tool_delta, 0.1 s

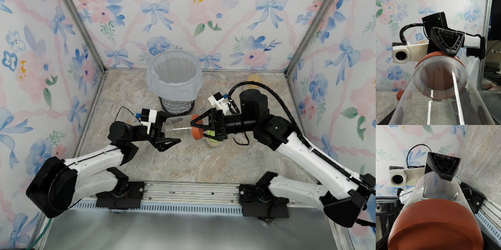R 30 554 324, -96 29 4, 29 94 16, 88. L -39 576 332, 96 -26 -5, -6 -3 -100, 84. Camera 884, -1 85 52, 100 1 0

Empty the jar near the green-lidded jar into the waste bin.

R498498497500499502459 L502501499500501502460
